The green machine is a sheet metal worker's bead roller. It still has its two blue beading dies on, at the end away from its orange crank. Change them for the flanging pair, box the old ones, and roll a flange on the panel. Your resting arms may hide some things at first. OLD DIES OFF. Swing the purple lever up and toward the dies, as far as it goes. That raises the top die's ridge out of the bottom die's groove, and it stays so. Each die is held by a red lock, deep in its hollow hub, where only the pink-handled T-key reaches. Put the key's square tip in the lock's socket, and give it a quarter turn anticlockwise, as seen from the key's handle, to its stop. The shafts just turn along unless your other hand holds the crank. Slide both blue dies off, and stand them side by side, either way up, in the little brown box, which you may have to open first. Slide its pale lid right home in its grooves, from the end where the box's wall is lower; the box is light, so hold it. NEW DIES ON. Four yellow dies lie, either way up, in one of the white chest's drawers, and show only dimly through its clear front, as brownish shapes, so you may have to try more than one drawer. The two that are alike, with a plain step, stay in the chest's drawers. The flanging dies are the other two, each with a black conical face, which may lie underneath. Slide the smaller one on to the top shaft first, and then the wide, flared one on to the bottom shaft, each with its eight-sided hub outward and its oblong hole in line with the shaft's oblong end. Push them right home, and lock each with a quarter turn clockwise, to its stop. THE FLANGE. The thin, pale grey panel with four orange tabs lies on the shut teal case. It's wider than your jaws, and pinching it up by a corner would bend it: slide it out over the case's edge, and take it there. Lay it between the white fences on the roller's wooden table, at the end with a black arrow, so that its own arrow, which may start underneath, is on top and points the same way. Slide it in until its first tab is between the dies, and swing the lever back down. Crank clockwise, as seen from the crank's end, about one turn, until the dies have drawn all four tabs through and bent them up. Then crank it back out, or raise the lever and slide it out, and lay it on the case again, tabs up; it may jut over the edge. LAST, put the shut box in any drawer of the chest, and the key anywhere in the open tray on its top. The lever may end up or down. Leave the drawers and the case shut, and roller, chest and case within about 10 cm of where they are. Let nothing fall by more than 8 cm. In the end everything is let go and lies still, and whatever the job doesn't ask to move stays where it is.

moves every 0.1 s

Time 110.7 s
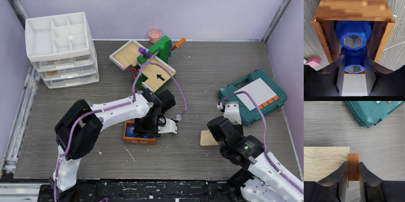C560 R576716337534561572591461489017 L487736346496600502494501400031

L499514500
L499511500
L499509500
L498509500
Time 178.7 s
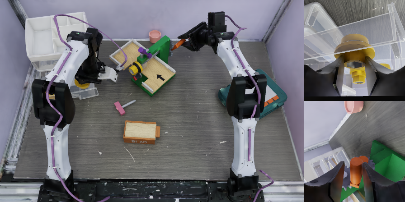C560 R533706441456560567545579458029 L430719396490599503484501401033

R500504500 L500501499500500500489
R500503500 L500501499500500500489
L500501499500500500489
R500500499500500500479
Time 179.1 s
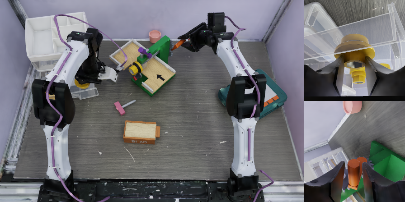C560 R533707441456561566544579457025 L430719396490599503484501401033

R500500499500500500479
R500500499500500500486
R500500499500500500491
R500500499500500500491
R500500499500500500491
L499490497501500499490
L498479494502500499490
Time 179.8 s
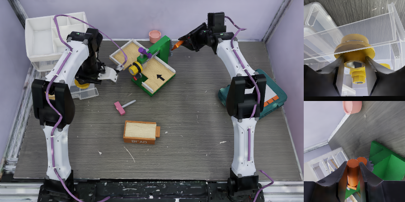C560 R533707441456561566544579457018 L430719396490599503484502401033

L498465490506500499490
L498452486510500499490
L498447485511500499490
L504439487516498497490
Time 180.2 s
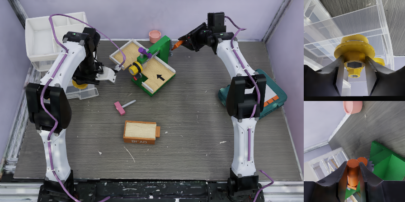C560 R533706441456560567544579458018 L430712392491599508484506401033

L509439486518497495490
L511450486516496495490
R501501498 L518453488519494491490
R501501498 L523454490522492487490
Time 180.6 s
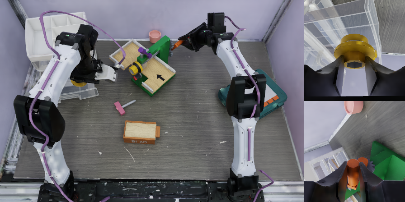C560 R533706441456560567544580458018 L433701386495598519489518402033

R501501498 L528464497524491483490
R501501498 L531470505527491481490
R501501498 L533480517528491479490
R501501498 L535489525528491478490
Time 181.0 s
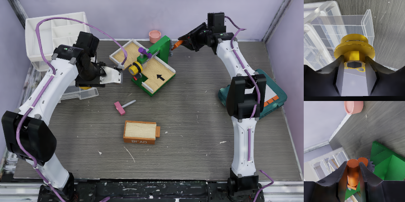C560 R533706441456560567544580458018 L441699382506594534500534406033

R501501498 L536489530529492476490
R501501498 L537486531530492474490
R501501499 L538479529531493472490
R501501499 L541478526530495470490
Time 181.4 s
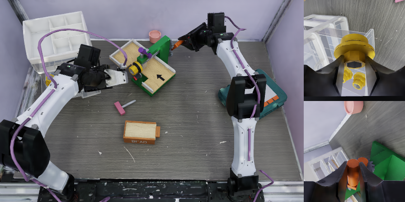C560 R533706441456560567544580458018 L447703386517583554516551416033

L544481520528498469490
L544484514525500469490
L543485506523502469490
L541482502522502469490
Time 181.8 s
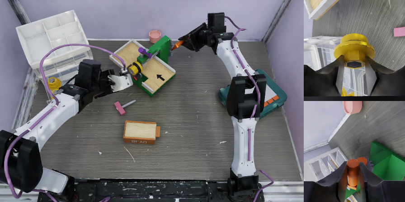C560 R533707441456560567544579457018 L456708384534567566531559425033

L536476498522502468490
L534460500527502467490
L533454505530503466490
L532456509531504465490
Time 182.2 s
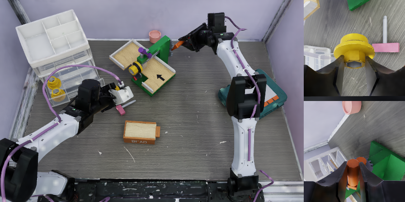C560 R533707441457561566544579457018 L463715378548551572544557430033

L530469518529505467490
L527476524527506470490
L522471526525505476490
R499499501 L521465527525504479490
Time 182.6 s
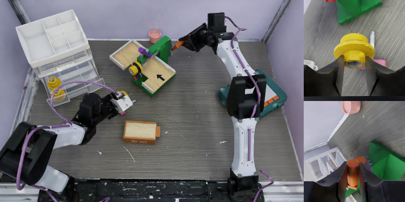C560 R533707441457561566545578457018 L469724378559535572552552432033

R499499501 L518456528526503481490
R499498501 L516459527525503482490
R499499501 L511464521521502486490
R499499501 L510461520518501489490
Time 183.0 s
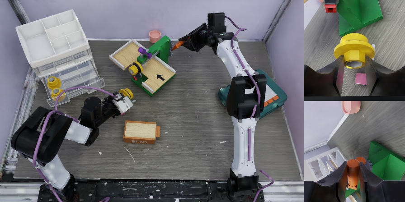C560 R533707441457561566545578457018 L473726381564523573556552435033

R499498501 L509456522517500491490
R499499501 L510456523516499492490
R499499501 L511460524514499494490
L512461525513499494490
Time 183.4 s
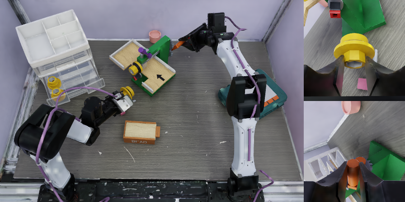C560 R533707441457561566545578457018 L474724383565519574557552437033

L512461525513499494490
L511464524512499495490
L510467520512499495490
L507467518511499495490
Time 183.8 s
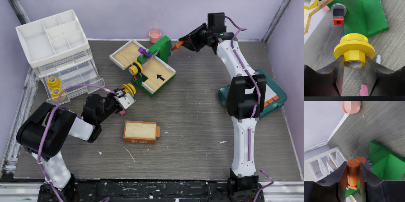C560 R533707441457561566545578457018 L475723385565518574557553437033

L506467517511498495490
L506465517512498495490
L506465517512498495490
L506465517512498495490
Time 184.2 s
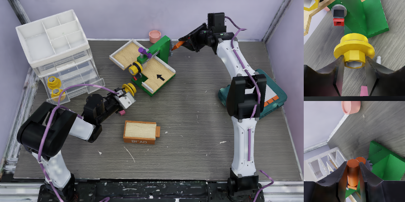C560 R533707441457561566545578457018 L476722386565516574558553438033

L505467515511499496490
L502476510508499497490
L500487504504499498490
L499494501
